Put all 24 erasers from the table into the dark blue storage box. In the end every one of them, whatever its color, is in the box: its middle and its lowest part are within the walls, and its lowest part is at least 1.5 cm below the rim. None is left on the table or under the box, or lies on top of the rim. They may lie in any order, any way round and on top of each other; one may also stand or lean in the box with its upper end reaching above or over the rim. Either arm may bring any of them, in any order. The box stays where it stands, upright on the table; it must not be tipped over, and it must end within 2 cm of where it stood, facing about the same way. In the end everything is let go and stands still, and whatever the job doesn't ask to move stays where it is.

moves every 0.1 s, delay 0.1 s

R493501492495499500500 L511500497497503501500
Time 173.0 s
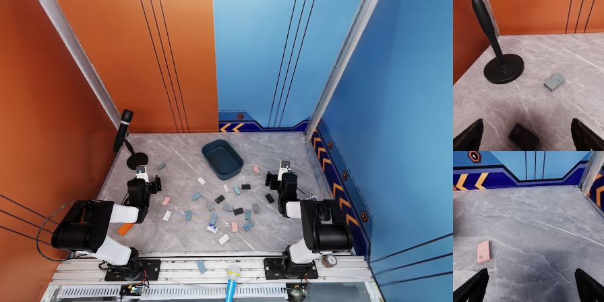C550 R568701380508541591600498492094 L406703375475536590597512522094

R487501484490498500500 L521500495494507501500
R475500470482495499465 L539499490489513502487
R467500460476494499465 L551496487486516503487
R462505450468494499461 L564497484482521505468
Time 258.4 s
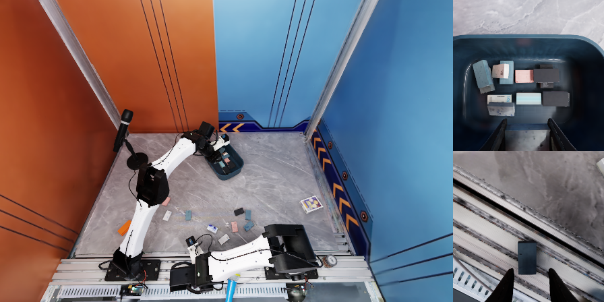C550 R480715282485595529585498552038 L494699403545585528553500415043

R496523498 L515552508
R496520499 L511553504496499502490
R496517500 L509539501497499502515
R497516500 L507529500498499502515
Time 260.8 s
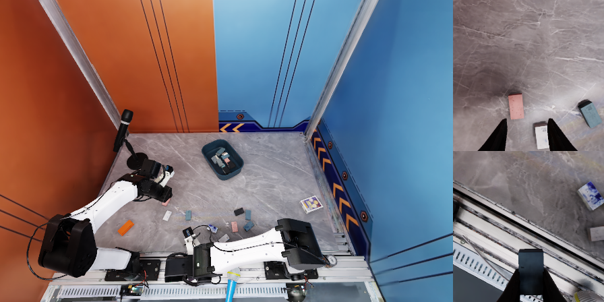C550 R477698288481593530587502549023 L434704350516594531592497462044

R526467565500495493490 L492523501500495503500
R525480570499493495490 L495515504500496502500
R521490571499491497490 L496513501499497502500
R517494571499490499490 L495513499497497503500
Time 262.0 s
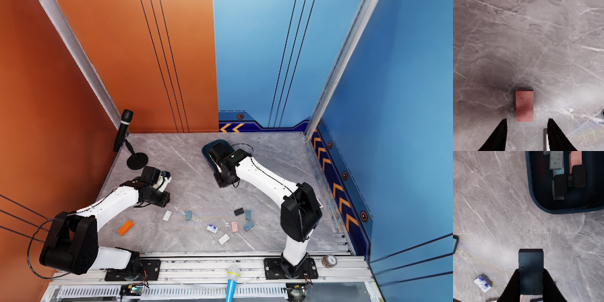C550 R503686366487594531588497547023 L431711349511594532595499468044

R502520572500490503490
R501530562500490503490
R496535539499491503490
R491534525500492504490
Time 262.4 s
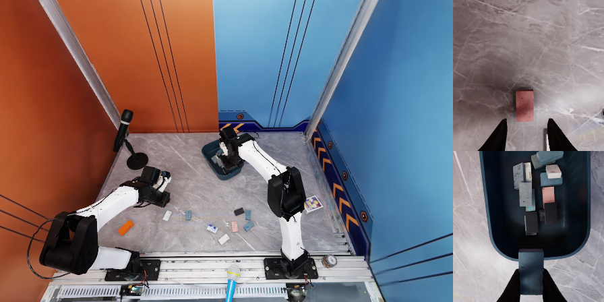C550 R508692385487595530587496549023 L431711349511594532595499468044

R486520515502493504490
R485512510502494505490
R487511507501495504490
R488512505500496503490
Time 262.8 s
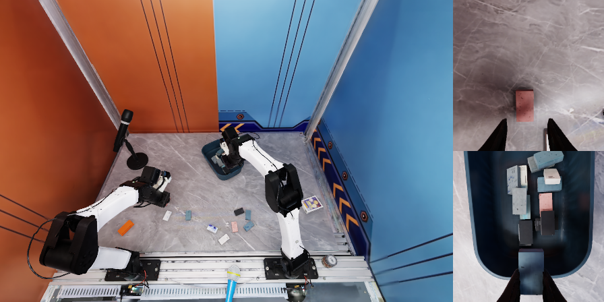C550 R508696390485594531586496551023 L431711349511594532595499468044

R489512503499496503490
R490511503499496503490
R491511502499497502490
R493508501
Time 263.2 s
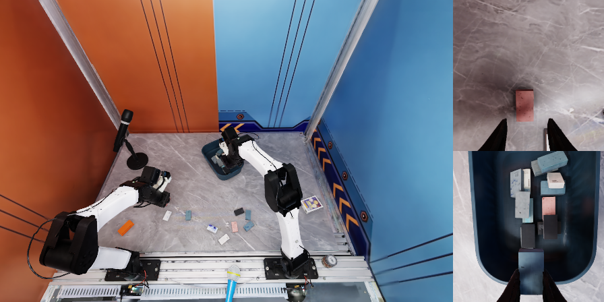C550 R507697390483594531585498553023 L431711349511594531595499468044

R496504500
R497501499
hold
hold
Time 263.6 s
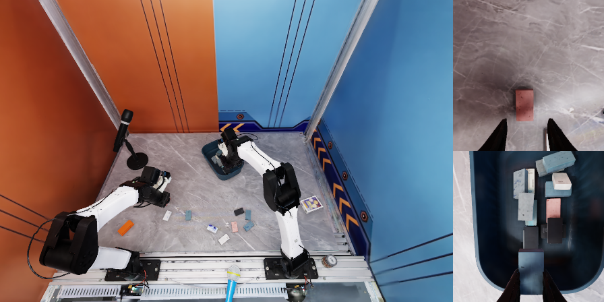C550 R506699390482594530584499554023 L431711349511594531595499468044

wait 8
R499510503 L499508503
R497521506 L497518504501498500500
R495534509 L498523505
R493543511 L497526502
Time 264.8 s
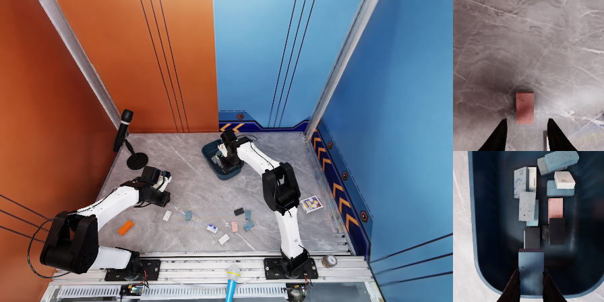C550 R505702391482594530584499554023 L431712350511594532595500468044

R494538510 L498521503
R495527509 L498516504
R496512509503500501515 L498514503
R497504507502500501515 L497513501
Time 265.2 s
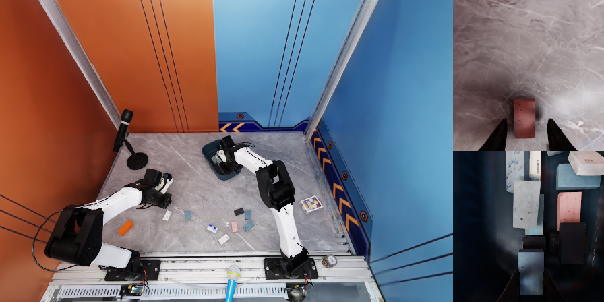C550 R504713392483594529584499555025 L431717351512594533595500468044

R499492503501500501512 L497513499
R501481499 L497513499
R504459495500503500500 L497514498
R506436492500505500500 L497514497
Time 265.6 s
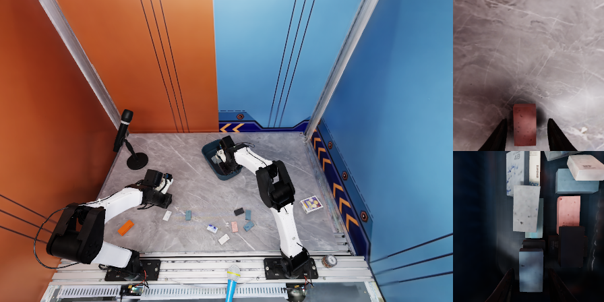C550 R504713392483595528584499555037 L431719351512594533595500468044

R508420476501509501500 L497514497
R510412461503511501500 L497513497
R512433437502513501505 L497511497
R514462421500515500505 L497510497
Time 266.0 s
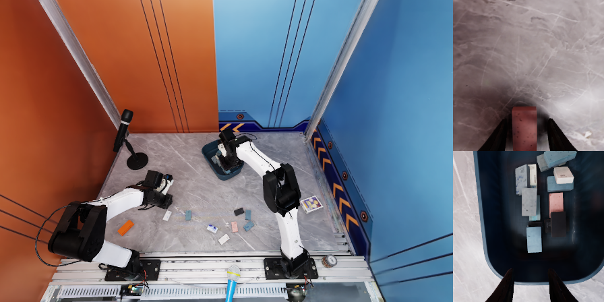C550 R505694386483594530587499549038 L431720351512594533595500468044

R515497414497516498500 L496508496498499500468
R513513419498518498500 L496507496498499500468
R511516426501519500500 L496505496498499500482
R509513432504520502500 L497504495498499501490
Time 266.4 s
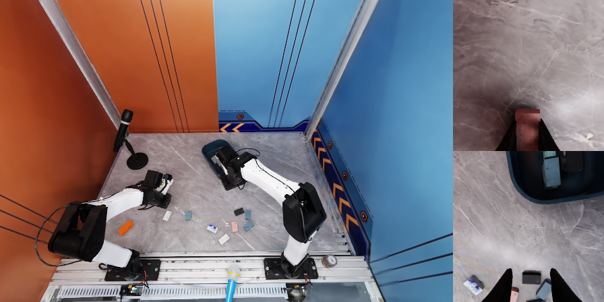C550 R509695352492596525592498539042 L431720352511593534595500468021

R507512436506520503500 L497495496498499501491
R506514438506521503500 L498486496498499500491
R506521446505520503500 L500468498498501500490
R506525454505520503500 L503451503501502499490
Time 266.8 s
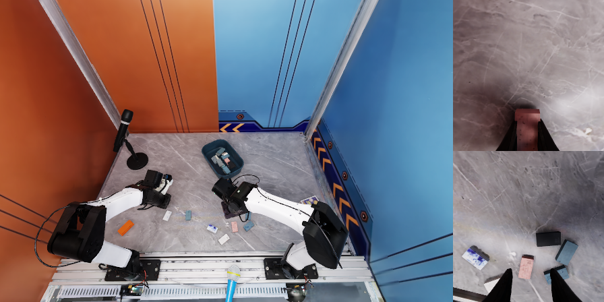C550 R511703326496596527596496529042 L431717351511594532595500468021

R505524476505518503500 L513438510503507497490
R502521493506515504500 L523435511503511496490
R499509506506512505500 L539446516502515496490
R498502510506508504500 L551458519501517495490
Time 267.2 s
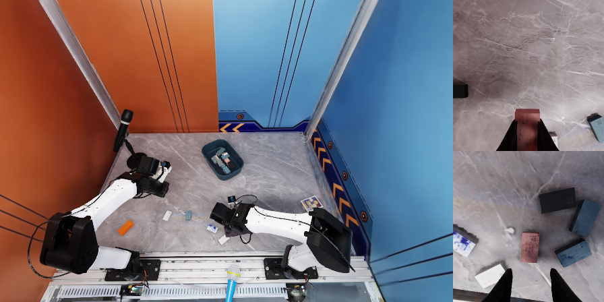C550 R513712318498596528598497518042 L436695359516590540593500462021

R498497509505506502500 L561477525500517495490
R500497508504504500500 L564492529500516495490
R503498506503503499500 L566500533501516495490
R503498506503502499500 L568500538504516494490
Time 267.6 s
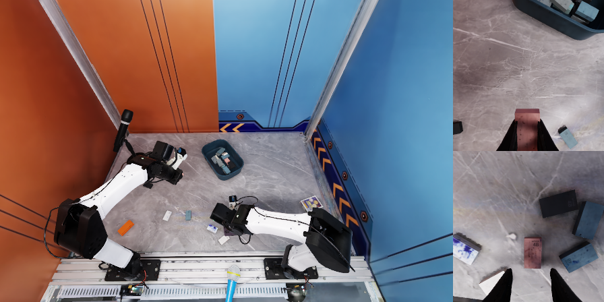C550 R512712319497595530599499515042 L455688368526589538585498447020

R502497505503502499500 L570497543507516493490
R502498504 L572496546508516492490
R501498502 L574496546508517492490
L574497546508517492490
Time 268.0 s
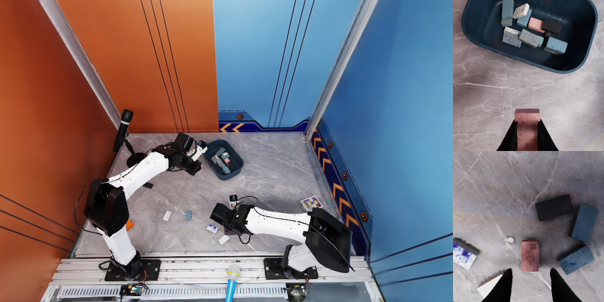C550 R512711320498595532599498513042 L476687382536585538575497434020

L573502544508517492490
L572506542508518492490
L565516536506517493490
L557524530505516494490
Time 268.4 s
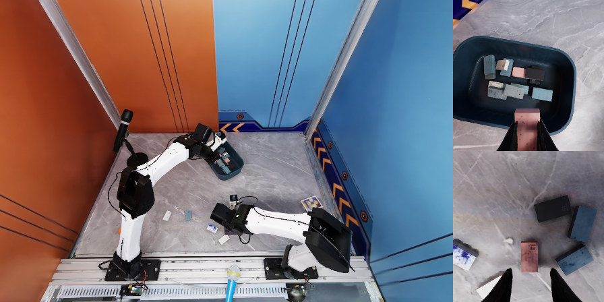C550 R513711320498594533599497513042 L495687395547579539566498425020

L539531517503513496490
L525533508502511497490
L514522503502508497490
L511512503503506497490
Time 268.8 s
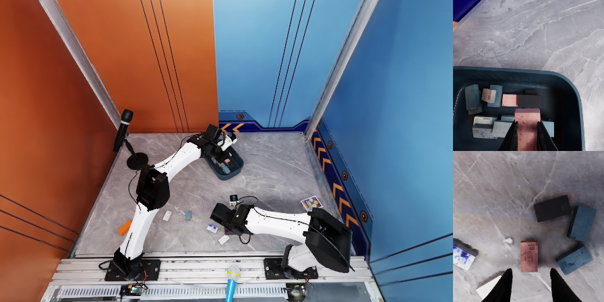C550 R513711320499595533599497513042 L506695401553577536558499418020

L509510502502504497490
L508511501501503498490
L507511500500503498490
L506511500500503498490
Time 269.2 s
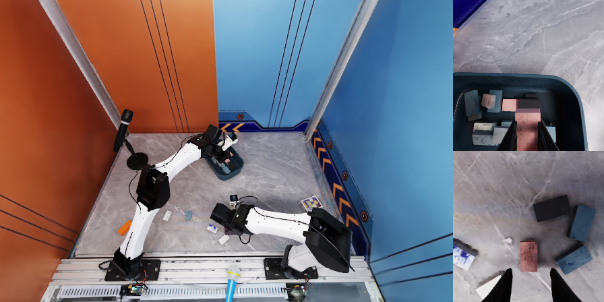C550 R513711320499595532599497513042 L507695401554576537556500417021

L505511500
L503510500
L502508500
L500504499
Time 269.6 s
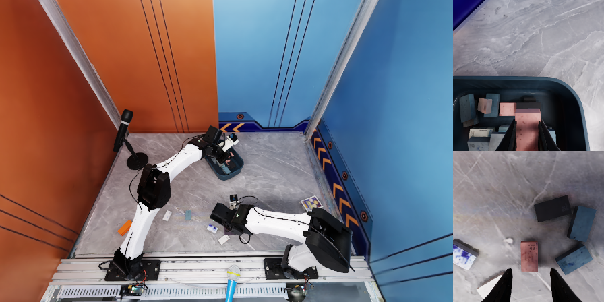C550 R513711320499595533599497513042 L508697402556575535554499416022

hold
hold
L500498500
L500498500
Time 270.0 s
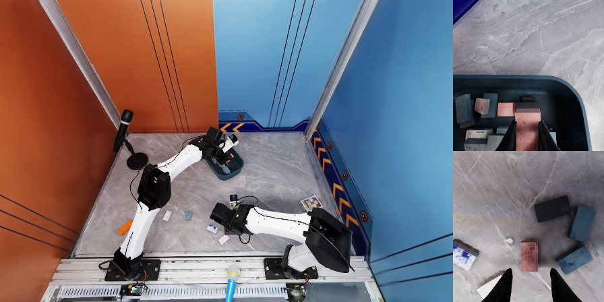C550 R512711320498594533599497513042 L508698401556575535554499416022

L500497500
L500498500
L500498500
L500498500
L500498500
L500498500
R498509501 L503508502
R497519501 L506518504
R497523502 L508531505
R501527501 L509543506
R503523500 L507543504
R502519500 L505535504
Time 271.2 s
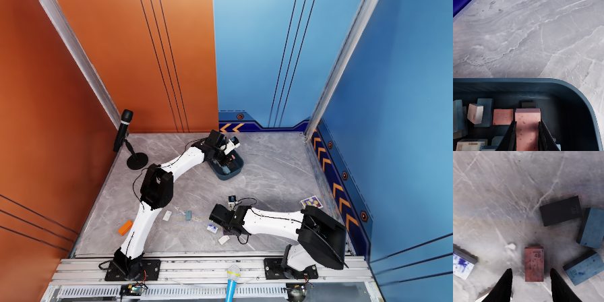C550 R511716321498594533599498513042 L511707402557575534553499415022

R502516499 L502519504500499500516
R503516499 L502508504501499500516
R505516498 L499493502501499500513
R506516497 L496483500
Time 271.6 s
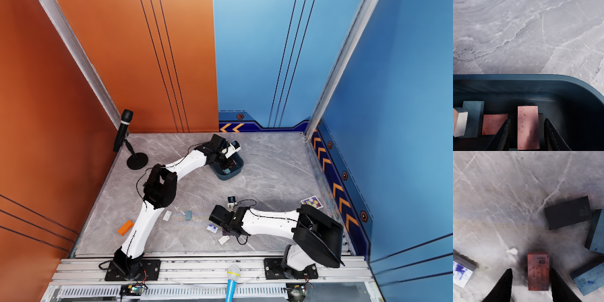C550 R510718322496594534599499513042 L511710403557575534553499415037

R507516497 L488464494499496501500
R507516497 L481445488498494502500
R507516497498499498500 L467432475498489503500
R506516497498499498500 L455425464498485503500
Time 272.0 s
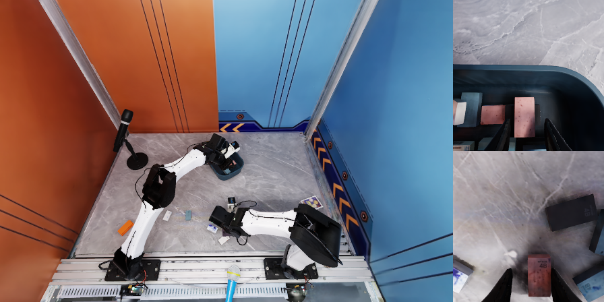C550 R510720322496594534599499513042 L508705399554578532555497416037

R506513497498499498500 L442444453496483504500
R506512497498499497500 L437466449495481505500
R507509496498499497470 L434493448493480506506
R507507496498499497470 L433506450493479507506
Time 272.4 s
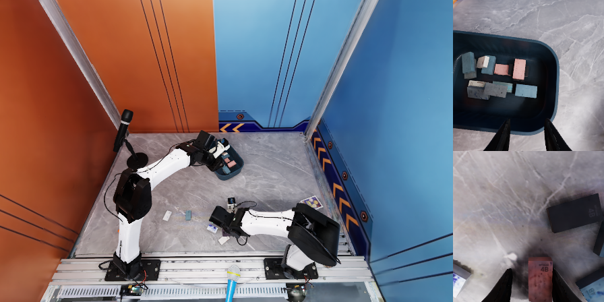C550 R510721322496594534599500513028 L492691380546582535565495425040

R507505496498499497483 L434508454495479506500
R507503496498499497490 L435503457497479505500
R507494497498499497490 L436500458498479504500
R506484497498499498490 L436500457498479504500
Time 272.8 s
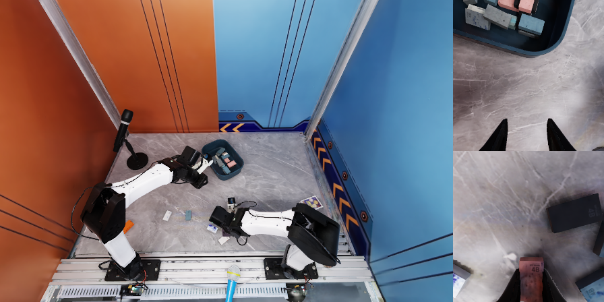C550 R510721322497594533599499513022 L472697362534588533577494437042

R503464503499498499490 L436504455498479505500
R499448509501497500490 L435507452496479506500
R496441527502494500490 L434513450495479507500
R496445540502490498490 L433517448493479508500
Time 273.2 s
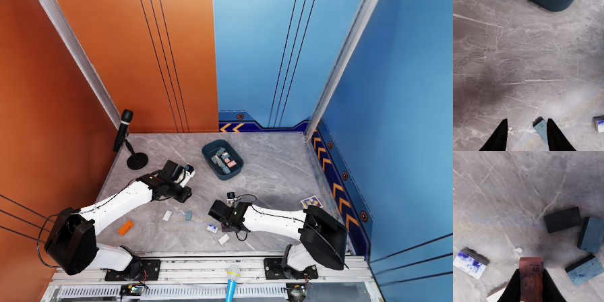C550 R507706326493593535599502514022 L455699347526590536587495451042

R496460556502488496490 L438523452493480508500
R492474563502485495490 L444527456493482508500
R487491567501483494490 L461529471494486507500
R483498570501482496490 L474529483496490506500
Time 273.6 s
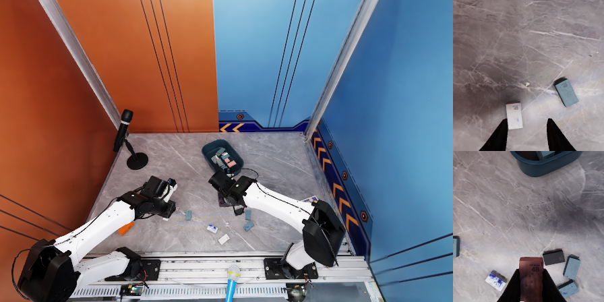C550 R505692345491591539598502518022 L441705334517593534593496464042

R479497573502481498490 L486518494498493504500
R476496576504481500490 L490509500500495503500
R474494578505481501490 L492502504501495502500
R474495577505482501490 L492501503501496502500
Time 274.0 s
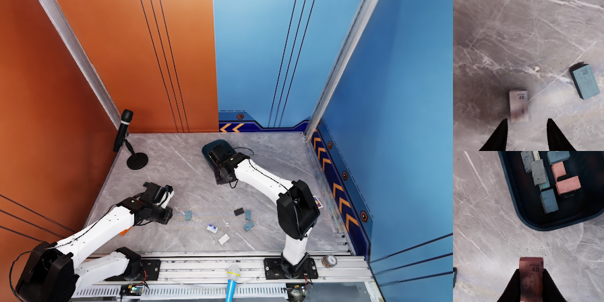C550 R500690370488591540595499530022 L438711331513594531595497468042

R474500577504482501490 L492501501501496503500
R476505575503483501490 L492501500500496503500
R479518566502484500490 L493501500500497502500
R483529556501485499490 L495501499
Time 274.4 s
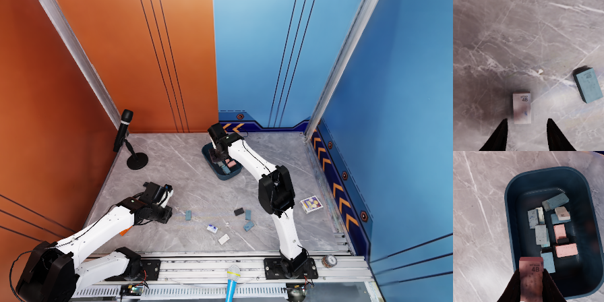C550 R491687401479586547590499543022 L437711332511594533595499470042

R488538533499487498490 L496501498
R491540517498489499490 L498501498
R494530504498491500490 L499501498
R493518502500494501490
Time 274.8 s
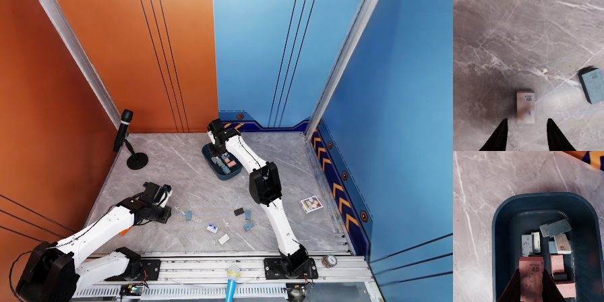C550 R490695409476587544586497551022 L436711332510594533596499471042

R494514503500496501490
R496512503500497501490
R496511503
R496511503
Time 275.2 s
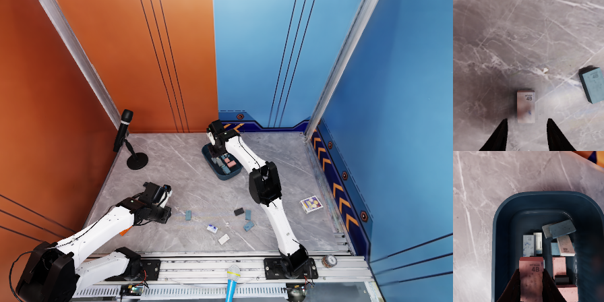C550 R489696409475586544585497553022 L436711332510594532596499471042

R497511502
R499511501
R500509501
R501507500
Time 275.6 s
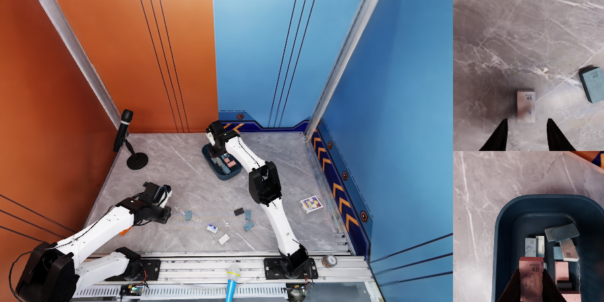C550 R488697410473586544584498555022 L436711332510594532596499471042

R500503500
hold
hold
hold
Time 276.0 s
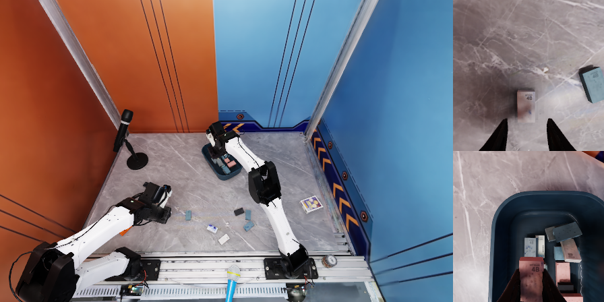C550 R488699410474587543584498555022 L436711332510594532596499471042

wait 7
R498508503 L500508502
R497518506 L499517503
R495530508 L500521504
R494537510 L502519507
R496533508 L504512510
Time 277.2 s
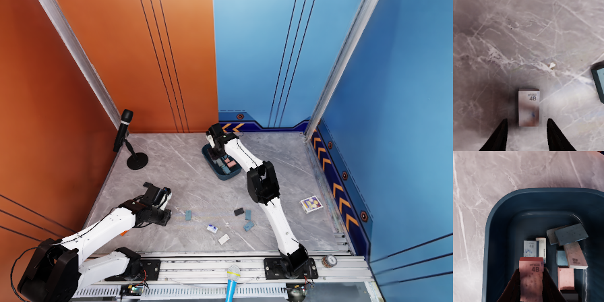C550 R487705412474587542584498555022 L434717330509595530596500472042

R497527506 L505509511503500499500
R498516503501500501518 L504506509503500499500
R498507503501500501518 L503506507
R501495500501500501513 L503505505
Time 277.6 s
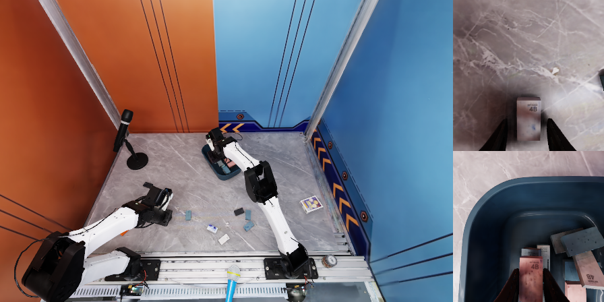C550 R487711413474587543584498555039 L435719332509594531596500472042

R503483496 L503506505
R505461492499503500500 L502506504
R506439488498506500500 L502506504
R515428471498511500500 L502506503
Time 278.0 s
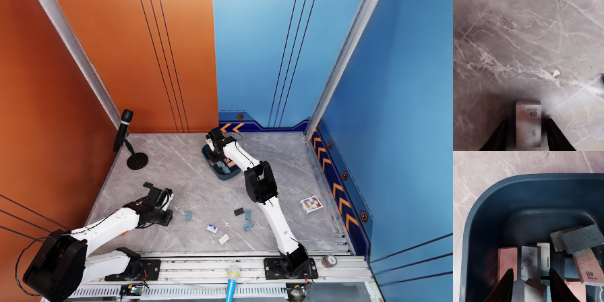C550 R487708412475587541584499554039 L435720332510594532596500472042

R526435451497515500500 L501508502
R539464426493518497500 L501508500
R539476420495519498500 L500507499
R536487424498519500500 L499506497498501501469
